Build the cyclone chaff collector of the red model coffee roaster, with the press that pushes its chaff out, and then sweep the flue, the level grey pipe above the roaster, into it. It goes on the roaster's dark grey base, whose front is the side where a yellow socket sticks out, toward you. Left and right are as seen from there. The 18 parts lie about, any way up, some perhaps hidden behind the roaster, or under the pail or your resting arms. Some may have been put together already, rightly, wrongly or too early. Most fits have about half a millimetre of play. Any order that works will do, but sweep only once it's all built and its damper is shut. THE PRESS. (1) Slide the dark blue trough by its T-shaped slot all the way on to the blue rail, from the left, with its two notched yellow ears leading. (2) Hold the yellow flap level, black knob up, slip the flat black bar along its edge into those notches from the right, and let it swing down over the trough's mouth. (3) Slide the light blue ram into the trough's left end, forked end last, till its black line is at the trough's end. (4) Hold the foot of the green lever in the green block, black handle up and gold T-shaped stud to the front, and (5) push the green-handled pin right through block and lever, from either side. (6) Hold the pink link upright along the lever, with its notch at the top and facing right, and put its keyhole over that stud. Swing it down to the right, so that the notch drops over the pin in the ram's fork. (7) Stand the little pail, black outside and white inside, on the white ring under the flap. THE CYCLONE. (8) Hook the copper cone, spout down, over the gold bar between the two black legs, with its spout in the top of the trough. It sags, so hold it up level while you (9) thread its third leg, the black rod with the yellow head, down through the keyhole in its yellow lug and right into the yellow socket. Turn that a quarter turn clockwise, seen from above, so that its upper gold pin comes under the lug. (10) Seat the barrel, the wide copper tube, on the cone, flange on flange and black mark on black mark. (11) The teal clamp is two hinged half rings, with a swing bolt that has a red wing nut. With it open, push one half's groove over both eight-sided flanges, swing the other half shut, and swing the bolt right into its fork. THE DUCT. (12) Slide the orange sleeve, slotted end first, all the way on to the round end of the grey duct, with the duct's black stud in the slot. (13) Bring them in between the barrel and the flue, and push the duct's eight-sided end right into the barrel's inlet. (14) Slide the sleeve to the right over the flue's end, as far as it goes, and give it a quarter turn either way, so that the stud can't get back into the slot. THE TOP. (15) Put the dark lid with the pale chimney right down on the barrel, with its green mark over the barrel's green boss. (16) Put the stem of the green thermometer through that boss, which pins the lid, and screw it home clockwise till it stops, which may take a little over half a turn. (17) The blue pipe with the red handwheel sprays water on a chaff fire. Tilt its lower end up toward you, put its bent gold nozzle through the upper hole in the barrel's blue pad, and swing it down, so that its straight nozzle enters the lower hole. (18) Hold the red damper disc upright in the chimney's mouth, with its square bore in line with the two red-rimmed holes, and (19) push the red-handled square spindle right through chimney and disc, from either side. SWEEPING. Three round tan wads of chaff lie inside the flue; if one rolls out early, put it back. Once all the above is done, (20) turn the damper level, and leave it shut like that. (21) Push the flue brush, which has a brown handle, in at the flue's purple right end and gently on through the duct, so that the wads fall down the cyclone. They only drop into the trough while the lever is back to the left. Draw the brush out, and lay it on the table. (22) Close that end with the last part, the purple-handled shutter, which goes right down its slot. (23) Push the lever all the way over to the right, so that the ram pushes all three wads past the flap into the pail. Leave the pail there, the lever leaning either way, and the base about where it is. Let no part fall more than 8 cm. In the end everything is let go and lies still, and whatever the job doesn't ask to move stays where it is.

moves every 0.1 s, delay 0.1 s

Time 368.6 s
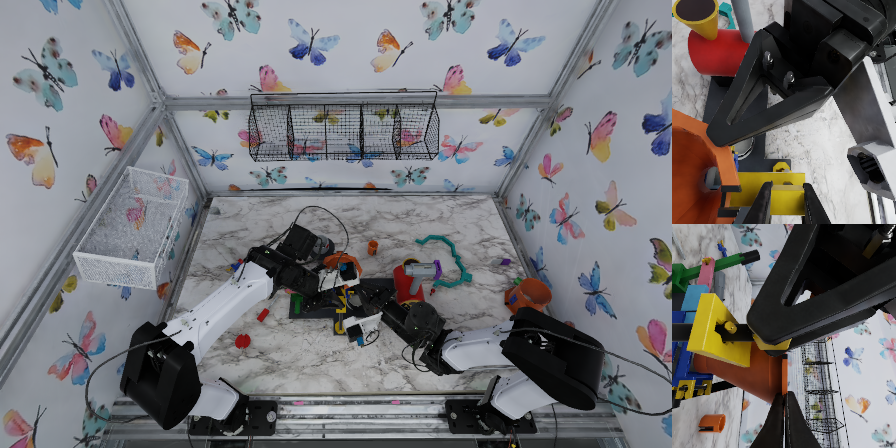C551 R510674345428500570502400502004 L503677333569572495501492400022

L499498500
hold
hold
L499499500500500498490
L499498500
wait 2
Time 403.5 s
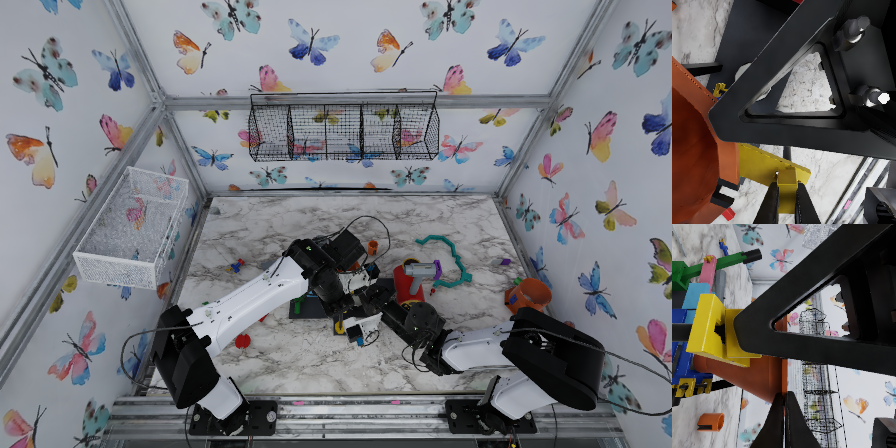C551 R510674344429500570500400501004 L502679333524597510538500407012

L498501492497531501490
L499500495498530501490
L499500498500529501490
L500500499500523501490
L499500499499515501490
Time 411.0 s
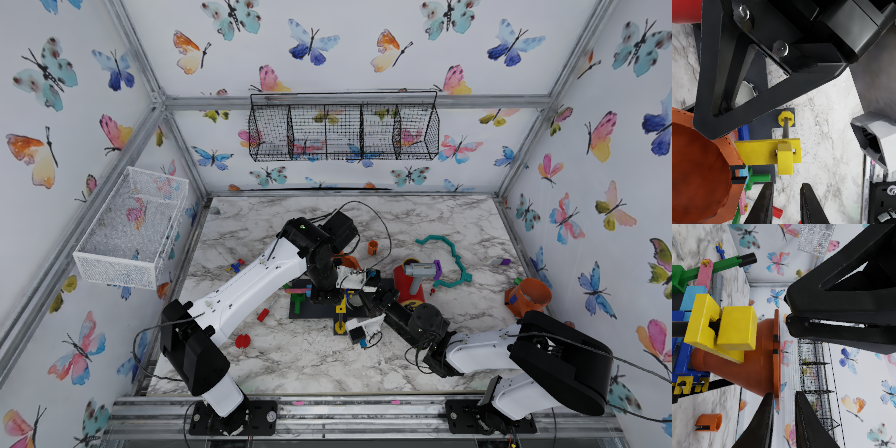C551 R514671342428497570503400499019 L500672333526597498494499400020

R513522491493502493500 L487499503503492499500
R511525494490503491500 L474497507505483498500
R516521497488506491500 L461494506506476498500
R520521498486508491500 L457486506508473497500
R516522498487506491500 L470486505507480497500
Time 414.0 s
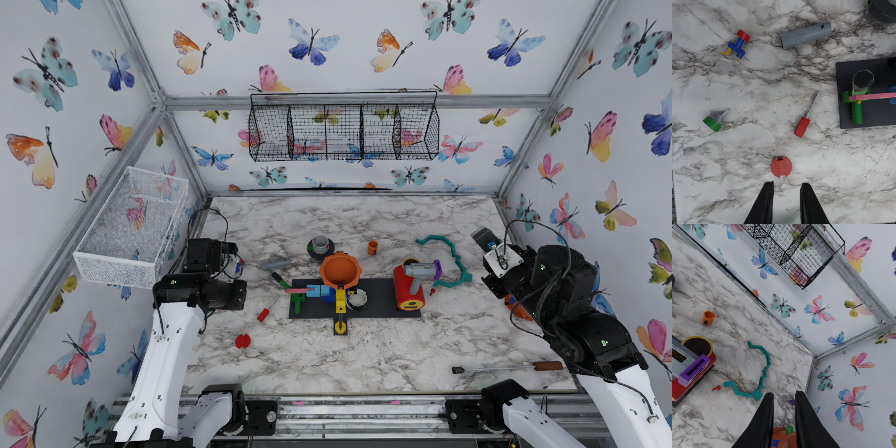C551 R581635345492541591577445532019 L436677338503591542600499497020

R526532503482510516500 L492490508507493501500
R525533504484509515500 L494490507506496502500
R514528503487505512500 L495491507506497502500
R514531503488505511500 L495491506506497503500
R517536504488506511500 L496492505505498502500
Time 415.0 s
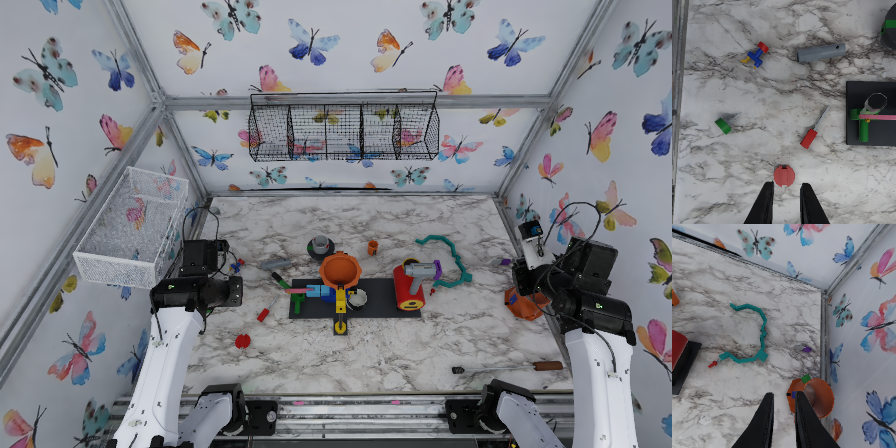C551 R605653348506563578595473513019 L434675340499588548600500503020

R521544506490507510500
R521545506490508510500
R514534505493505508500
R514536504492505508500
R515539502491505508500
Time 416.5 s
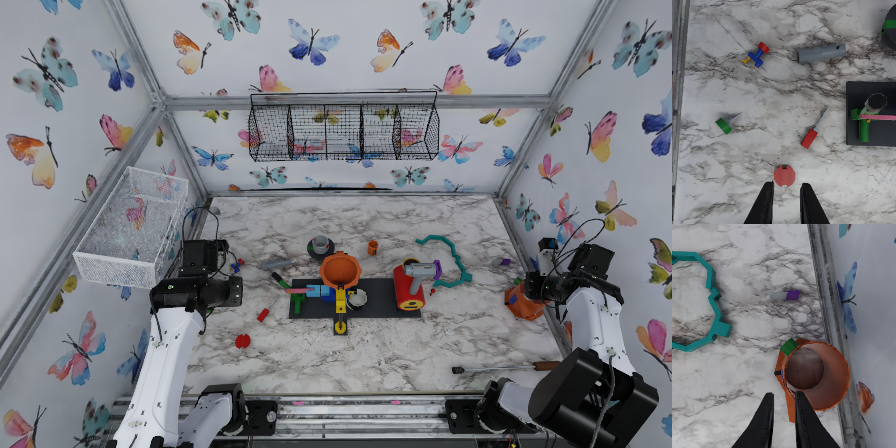C551 R627685351510583555599495489019 L434675340499588548600500503020

R497521495495500506500
R496521495495500506500
R496523495494500506500
R495524494494500507500
R494521494494500506500
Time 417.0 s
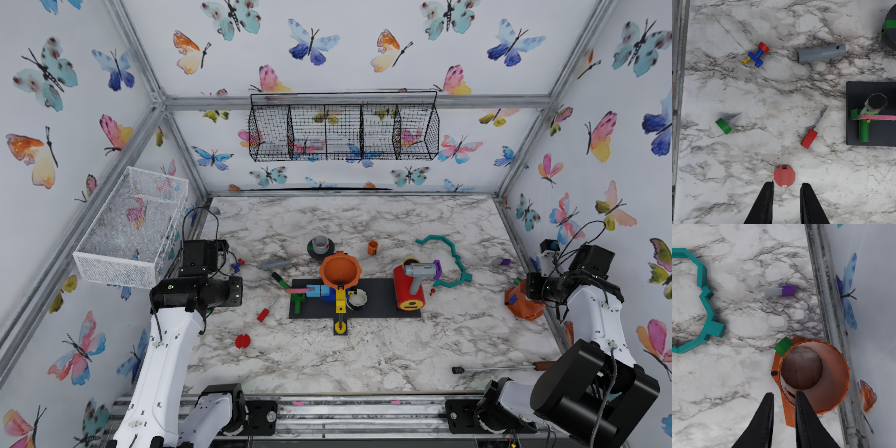C551 R629688351510584554599497487019 L434675340499588548600500503020

R493518494495499505500
R492516495496498505500
R492515495496498505500
R492515495496498505500
R491516495495498505500
R492514495496498504500
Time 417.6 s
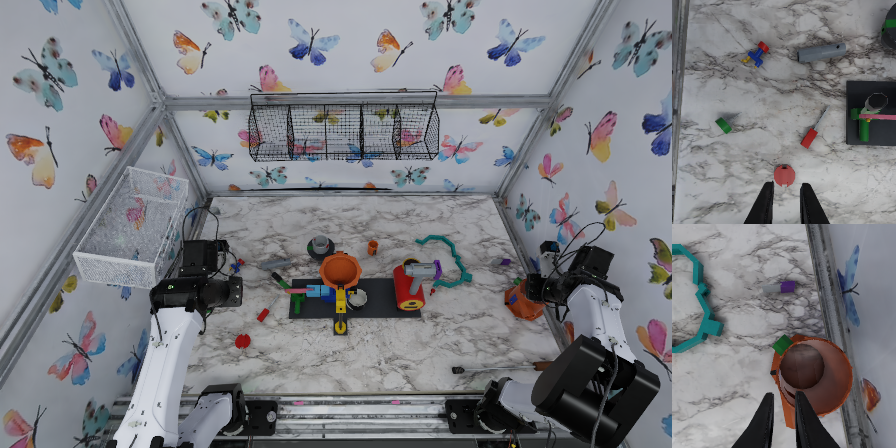C551 R629690350509585552599499486019 L434675339499588548600500503020

R494509496497499503500
R495504497
R497501499
R497501499
R498501499
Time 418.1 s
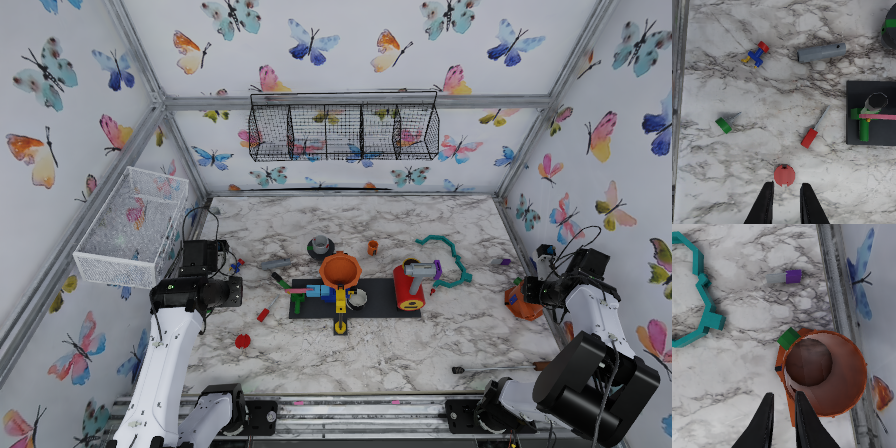C551 R628692349506586550599501486019 L434675339499588548600500503020

hold
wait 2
R501500503501499499500
R502501506
R503502508502499498500
R504501510503499497500
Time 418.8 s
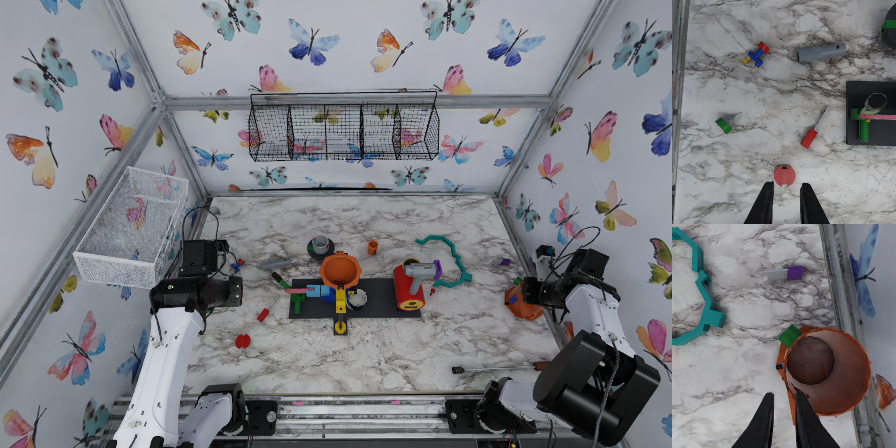C551 R627694349505587549599502486019 L434675339499588548600500503020

R504501511504499497500
R503503510503500497500
R503505509502500498500
R502506508
R504506508
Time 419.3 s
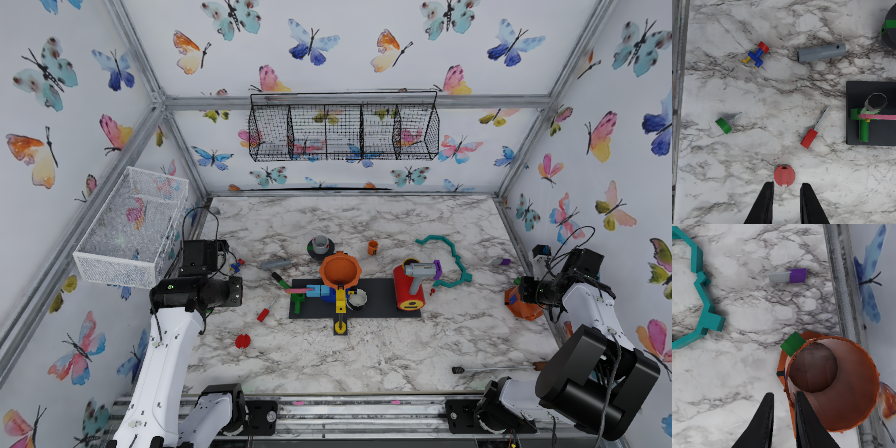C551 R627696351505587550599501488019 L434675339499588548600500503020

R503506507
R504504507
R504504507
R504505507501501498500
R504506507
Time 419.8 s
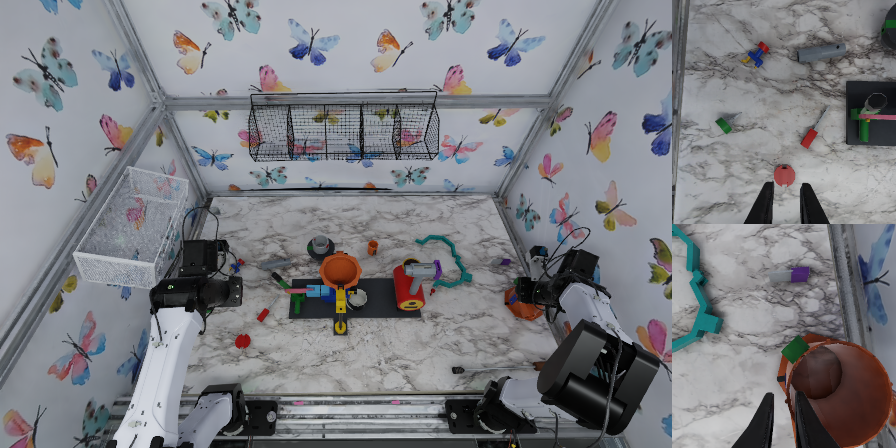C551 R627698352504587550599502488019 L434675339499588548600500503020

R504505507
R504503505
R504503504501501498500
R504502504
R504501504
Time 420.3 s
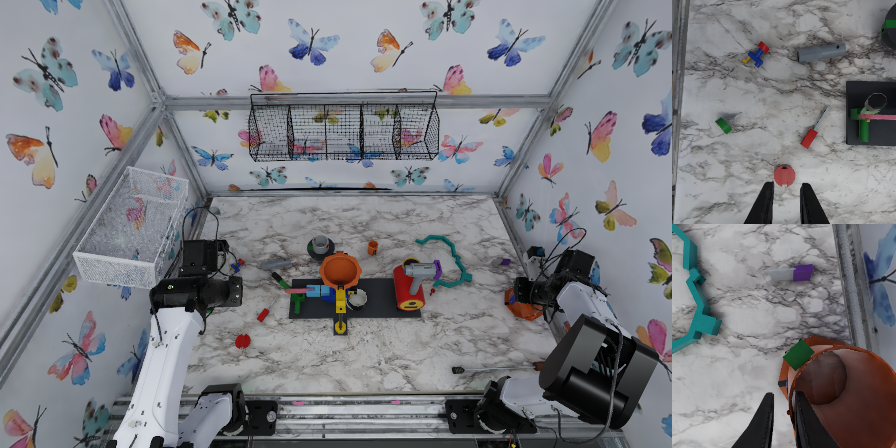C551 R627700353503587549599503488019 L434675339499588548600500503020

R504500503
R504499503
R504499503
R503499502
R502500501
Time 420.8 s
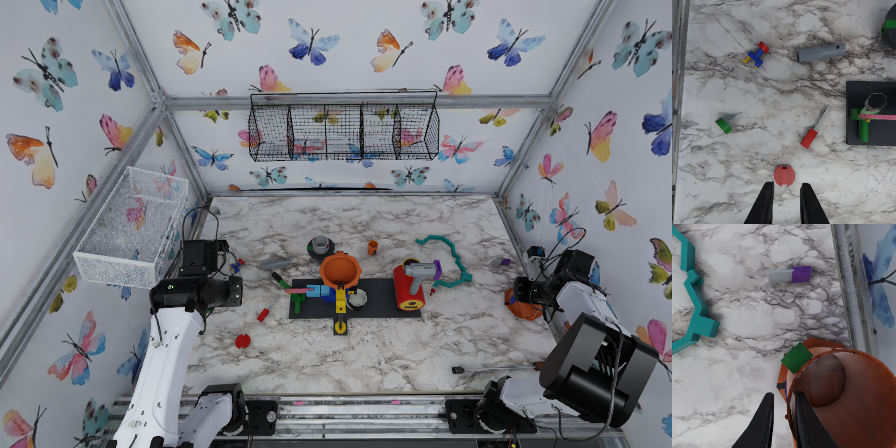C551 R627700354505587550599502488019 L434675339499588548600500503020

hold
hold
R501499500500500500481
R500499500500500500481
R500499500500500500495
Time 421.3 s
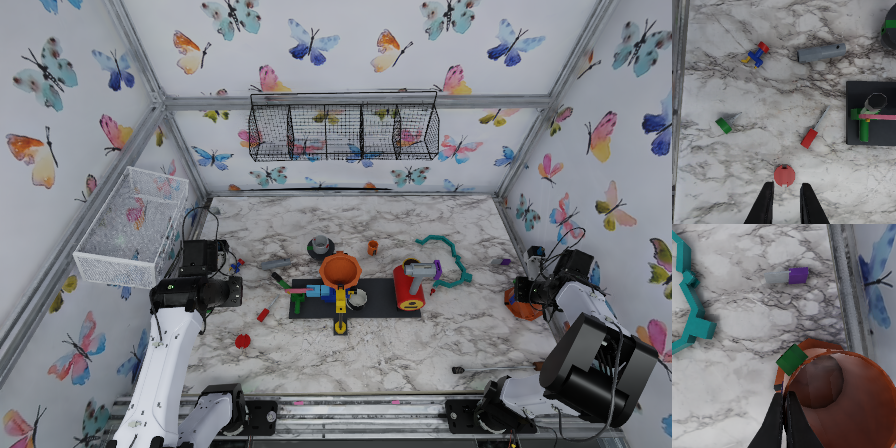C551 R628701354506587550599501487005 L434675339499588548600500503020

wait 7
R496491495497500502496
R492483489494500504496
R493477489495500504496
R495473493497500502496
R484466507499493501496
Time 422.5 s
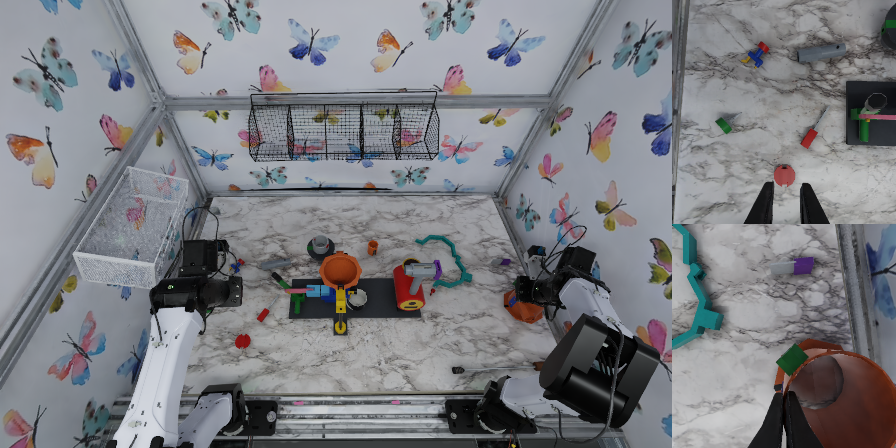C551 R626697352502590545599504487005 L434675339499588548600500503020

R471460519499487501496
R461455529500482501496
R458457530499481501496
R456463525498482502496
R453466522497481502496
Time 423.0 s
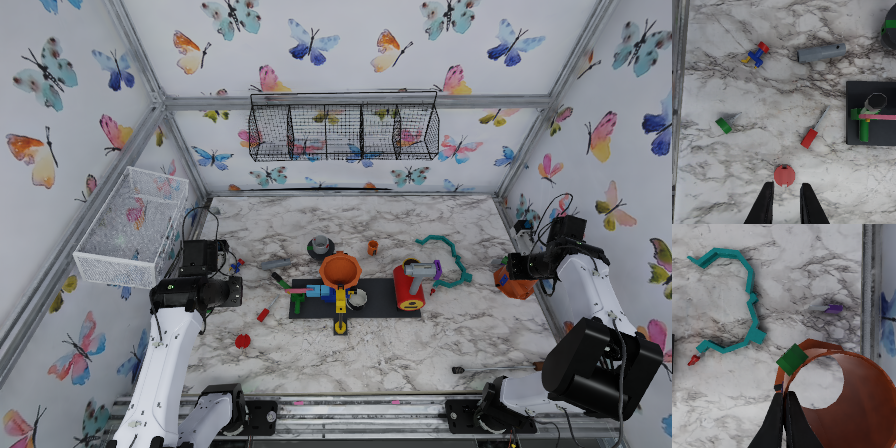C551 R614682362494589546600503506005 L434675339499588548600500503020

R448465519497480502496
R445464518498480501496
R449469513498482501496
R455475508498484501496
R461479505498486501496
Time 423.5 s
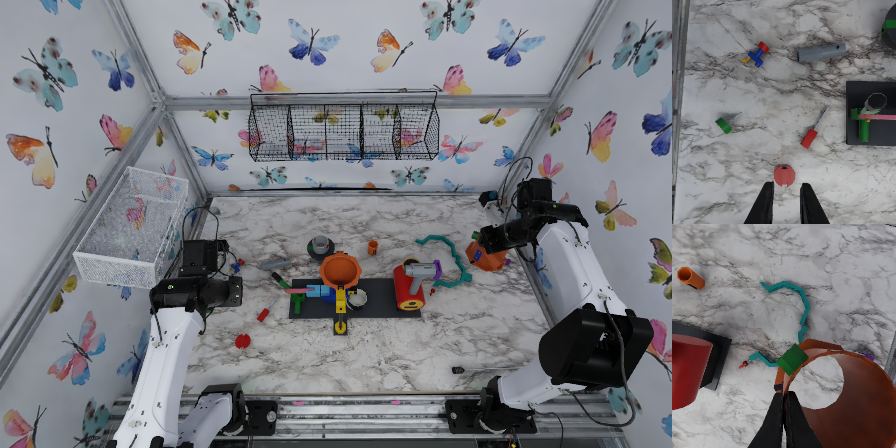C551 R593668372483589542595503532005 L434675339499588548600500503020

R474486502498490501496
R472486502499490501496
R468484502499488501496
R461481505500486501496
R469484503501489501496
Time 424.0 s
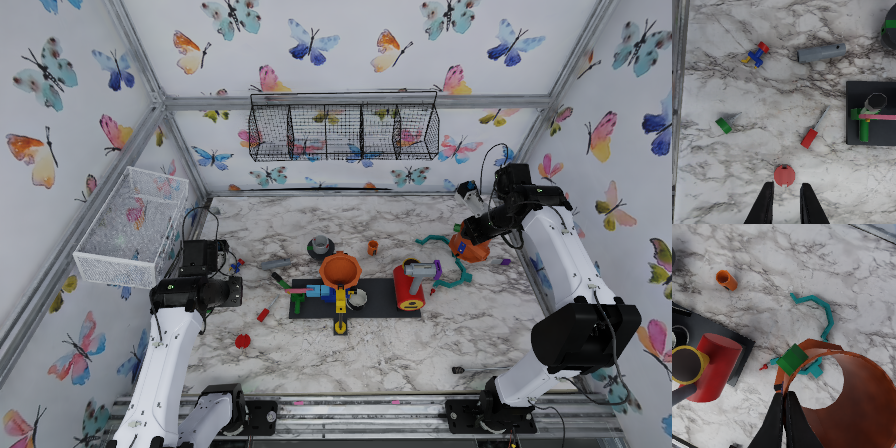C551 R580662375477590537589504546005 L434675339499588548600500503020

R470487500500489502496
R467487498499489502496
R460484500500486502496
R467487499501489502496
R468489496500489502496
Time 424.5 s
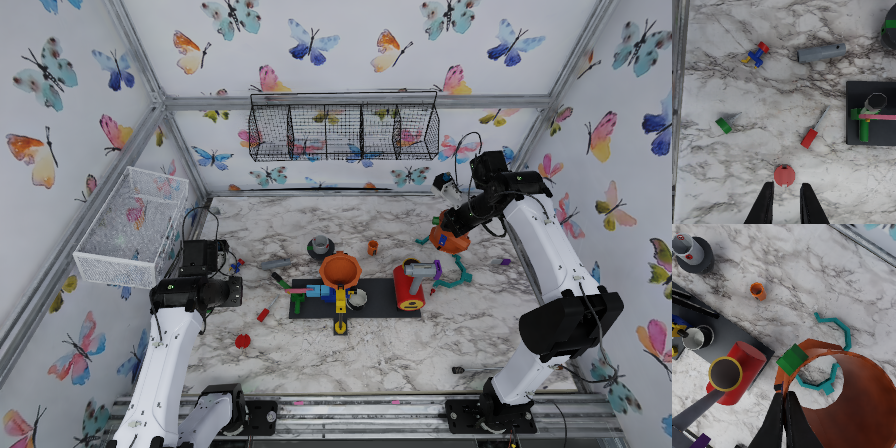C551 R564657376470589534580504560005 L434675339499588548600500503020

R467489494500488501496
R460486496501486501496
R467490495501489501496
R469492492500489502496
R468493490500489502496
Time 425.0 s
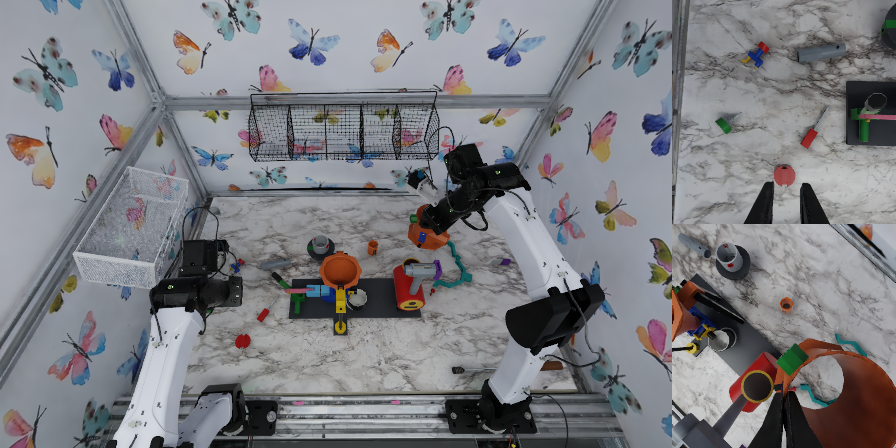C551 R551654374466589530571504571005 L434675339499588548600500503020

R460490491501487502496
R467491493501489502496
R467493490501488502496
R467494487500488502496
R461493485501487502496
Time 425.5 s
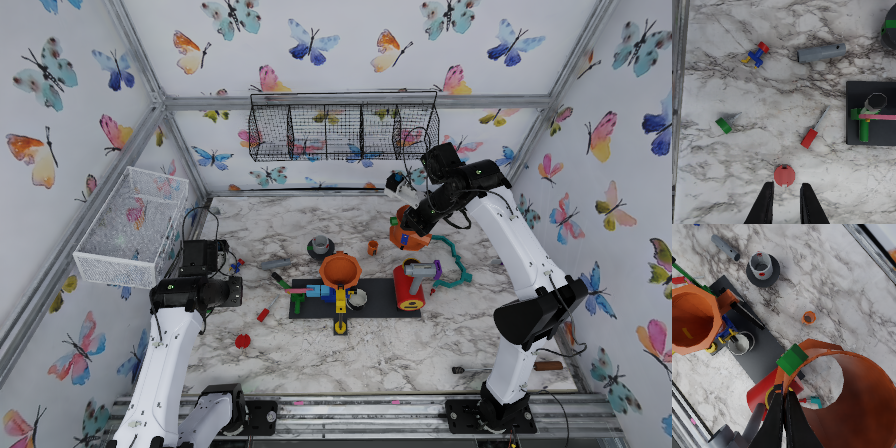C551 R539651371462589526561503579005 L434675339499588548600500503020

R467494488501489502496
R469495486501489502496
R469496485501488502496
R463495482501487502496
R468496485501489502496
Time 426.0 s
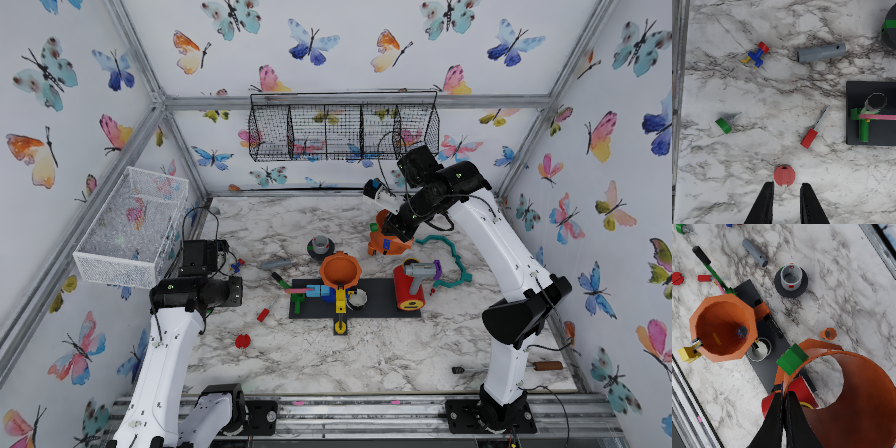C551 R526650365458588521549503587005 L434675339499588548600500503020

R469497483501489502496
R470498480501488502496
R469497480501488503496
R465498475501486503496
R465499474501486503496
